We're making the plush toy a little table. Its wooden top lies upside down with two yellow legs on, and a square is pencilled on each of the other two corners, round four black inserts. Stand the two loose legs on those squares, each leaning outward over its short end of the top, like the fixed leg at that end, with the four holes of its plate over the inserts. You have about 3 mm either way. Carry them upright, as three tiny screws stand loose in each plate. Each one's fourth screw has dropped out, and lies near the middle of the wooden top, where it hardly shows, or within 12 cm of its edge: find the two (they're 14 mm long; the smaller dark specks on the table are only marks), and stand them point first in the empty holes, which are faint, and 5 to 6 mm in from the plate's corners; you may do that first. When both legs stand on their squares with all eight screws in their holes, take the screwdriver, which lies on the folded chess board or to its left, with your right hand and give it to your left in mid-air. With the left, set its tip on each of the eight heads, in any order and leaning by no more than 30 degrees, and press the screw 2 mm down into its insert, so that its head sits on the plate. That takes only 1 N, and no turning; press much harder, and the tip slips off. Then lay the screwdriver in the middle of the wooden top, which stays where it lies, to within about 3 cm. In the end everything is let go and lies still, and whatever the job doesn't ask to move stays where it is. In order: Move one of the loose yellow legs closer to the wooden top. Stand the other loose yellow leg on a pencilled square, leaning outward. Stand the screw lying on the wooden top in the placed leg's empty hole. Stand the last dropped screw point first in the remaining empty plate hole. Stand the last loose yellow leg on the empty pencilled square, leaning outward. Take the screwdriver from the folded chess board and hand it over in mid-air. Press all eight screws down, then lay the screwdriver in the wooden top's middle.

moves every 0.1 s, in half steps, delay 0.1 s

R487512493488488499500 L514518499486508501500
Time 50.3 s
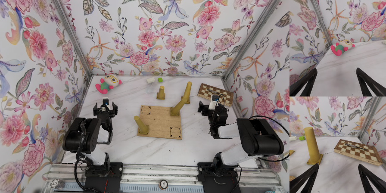C552 R598688382510526596600497491095 L430683377473510596594522524094

R475524485474478497500 L530538497470514499500
R468510483470468497500 L545528497466520499500
R467488485474464497500 L558514500466526497500
R469468489478464498500 L560500502468528497500
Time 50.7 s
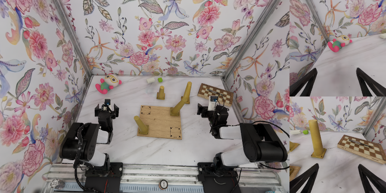C552 R595690380501535594600496500095 L434686376478520595595525516094

R465464486480464498500 L560498500468528495500
R464464478478464498500 L561496494466528495500
R466462474478466498500 L562494488467530493500
R467456470478468496460 L562486484465530492460
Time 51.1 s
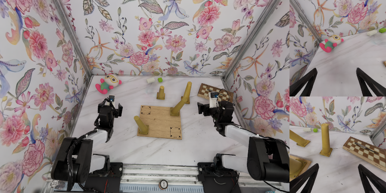C552 R591683379487542590599496516095 L442682377491531595597525501094

R465452466478468496460 L562480480465528492460
R462452460476470496460 L563474472465528492460
R462452456474470495462 L564472466463528492462
R457454451472472495471 L561468456461528492471
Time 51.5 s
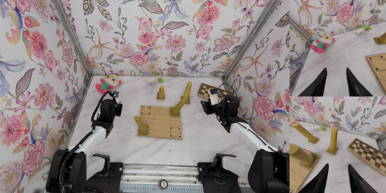C552 R587675376476549584595496529038 L451676375505544590596521484037

R449454447470472495489 L563464452459528492490
R438458441469472493500 L566464444457528492500
R428460438467470493500 L569464439455526491500
R449476451475480493500 L550482447464518494500
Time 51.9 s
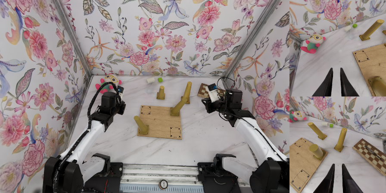C552 R578665370466561572590498544018 L462667369520559579593514466018

R449484452473482491500 L550488447464518496500
R445492452471484489500 L554494445460518498500
R454488463477486490500 L546488459468516497500
R457486469481488490500 L546482465474514497500
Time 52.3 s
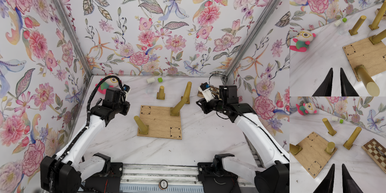C552 R567662364460569560583499555018 L470664363528570566589507455018

R463492472483492492500 L540488466478512498500
R456490475485490492500 L543486470478512498500
R462488480488492495500 L539484476484510498500
R473486487490494495500 L532484483488508497500
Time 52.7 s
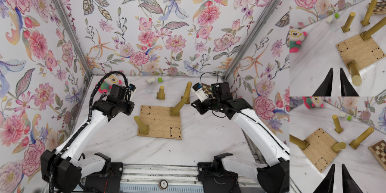C552 R562662361460575553580500560018 L475663360531575558586504450018

R479486490492496497500 L527488487490506497500
R481486492494496497500 L523486490492506497500
R481486492 L523484494494506497500
R483486494498496500500 L521482494496506496500
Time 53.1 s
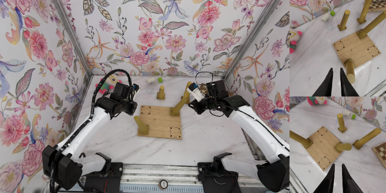C552 R557661360459577548577501563018 L479662358532578553584502446018

R483484494 L523482494496504496500
R482484496498496500500 L523482494496504496500
R484482496 L521484496498504496500
R490484499 L512486497
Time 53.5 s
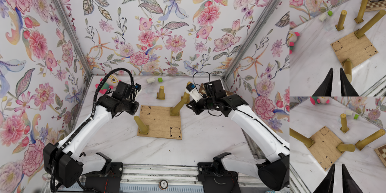C552 R555661359458578547576502565018 L481662357533579551583501444018

R496486498 L508486499
R498488498 L506486499
R498486498 L506486499
R498486500 L508486499
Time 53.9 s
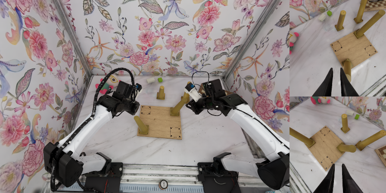C552 R554661359458578546576502566018 L482661357534579551583501444018

R498488500 L506488499
R498494500 L506492499
L502498498
hold
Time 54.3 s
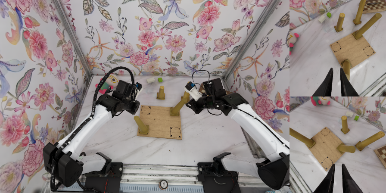C552 R554659359458578547576502565018 L483660357535578551583500444018

hold
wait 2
R508502517494496499500 L513502526500484500500
R519506532486492499500 L529502551498468498500
R529508553480494498540 L545508567498460500540
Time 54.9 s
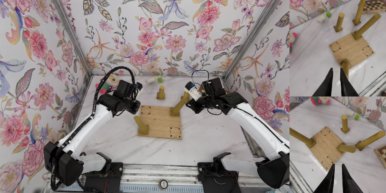C552 R554659360458579545576503565018 L485660358535579550584498445018

R538512562478498500540 L549508575500456500540
R531510549480496500527 L539504568504460500526
R531510549482498500506 L539502568506462499506
R533512552482498500500 L541504569506464499500
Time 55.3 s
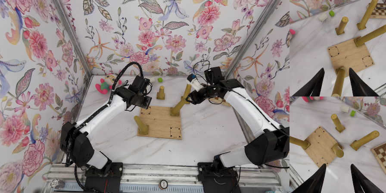C552 R561660374461584538578508562062 L496663368526582552592497460062

R533514552482500500500 L541506567506466501500
R535522554480500500500 L545512567506466501500
R535526554480500500500 L543514567508466501500
R533526552480500502500 L540514562508466501500
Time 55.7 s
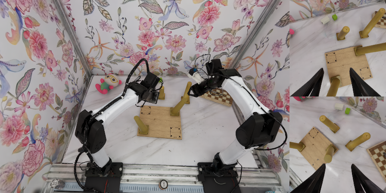C552 R566662386464587533580511559062 L506665377520581555596496472062

R533534552480502502500 L540518562508466501500
R531538551480504502500 L540520562508466501500
R527538547482504502500 L536522560508468501500
R523542549484504502500 L530530557506470503500
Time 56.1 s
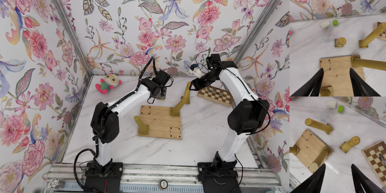C552 R571666396466589529582514555062 L515667385515580558598494483062

R520540542486504503500 L523532553506472503500
R516538538486502503500 L517528550506476503500
R515536530488502503500 L512526541506478505500
R513526513490502503500 L501518528505484507500
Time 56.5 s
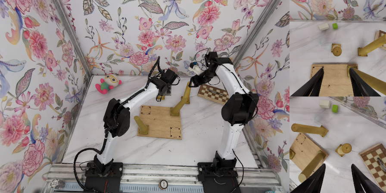C552 R573671406467591526584516553062 L523672394511578561599491494062

R509524507490502503500 L496516524503486506500
R505520507492502503500 L492518521503488508500
R503522512494500503500 L493518525503488508500
R503526508492500503500 L492522523503490508500
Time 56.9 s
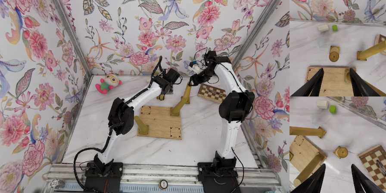C552 R574672408467591525584516552062 L525673397510577562599490497062

R501528506492500503500 L488524521501490510500
R501524506492500503500 L488522519503490508500
R501522506492502503500 L490518521503492508500
R501520508494502503500 L488520519503492508500
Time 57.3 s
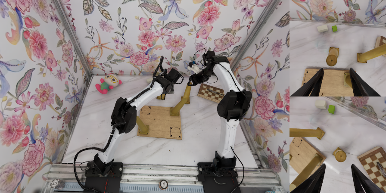C552 R574674411467591525584516552062 L527675399509578563599490499062

R500520500492500503500 L488514517503492508500
R502520496492500503500 L487514513503492508500
R503516494492500503500 L485510511503494508500
R503516492492500503500 L483512508503494508500
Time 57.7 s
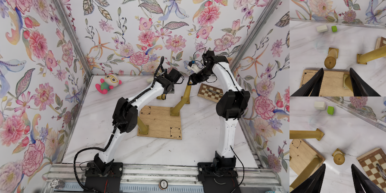C552 R573675412467591525584516551062 L527676400508577563599490499062

R501516492494500503500 L483512508503494508500
R501518492494500503500 L483512508503494508500
R501518492494500503500 L485512507501496508500
R501516494494500503500 L487512505499496506500
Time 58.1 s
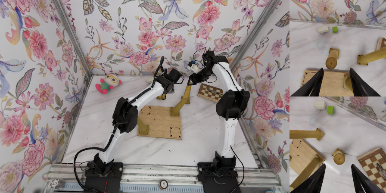C552 R573675412467591524584517551062 L527675401507577564600491501062

R500512496 L492512503
R502508496 L494508501
R500504496 L494504499
L496500500
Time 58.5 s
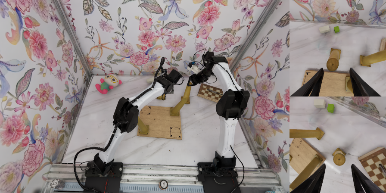C552 R574676412466591523584519551062 L526677401504577564600493502062

L496498500
L496498500
hold
hold
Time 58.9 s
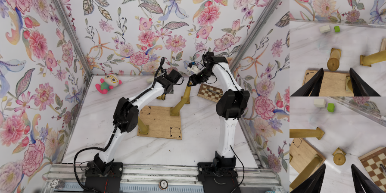C552 R574677411466591522584519551062 L525677401503577564600494502062

hold
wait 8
R497516512504500500500 L504512517502502498500
R492530519508500499500 L507524529504502496500
R491536527510500499500 L508534537504504496500
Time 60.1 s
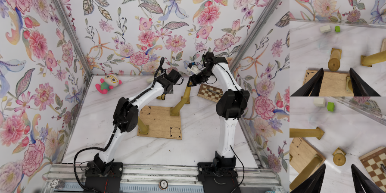C552 R574680411466592520584520550062 L525677402504576564600493503062

R491524525512502499500 L506546535
R493508525512502499500 L507552527
R492506515510500499500 L506548519498506504500
R491500511508500499500 L509542515498506504500
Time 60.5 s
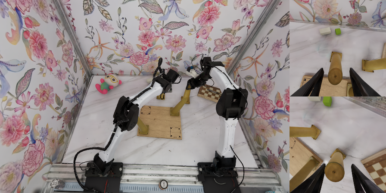C552 R573686412466592521584520550062 L524681406504576565600492504062

R491502507506500499500 L507538513498504504500
R489496507506500499500 L507532513
R489496507506500499500 L507526515
R491498505 L507522515
